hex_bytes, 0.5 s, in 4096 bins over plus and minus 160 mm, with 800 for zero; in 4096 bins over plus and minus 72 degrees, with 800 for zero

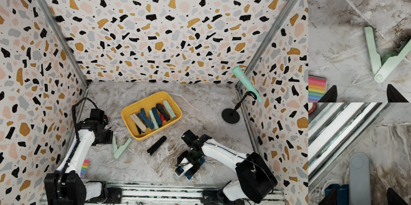R 150 930 212, -37 87 -33, -66 0 75, 63. L -271 852 346, -1 99 17, 100 1 1, 60. Camera 986, 0 82 57, 100 1 0

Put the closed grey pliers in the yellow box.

80080080080080080052680E8117EB80380A8015B1
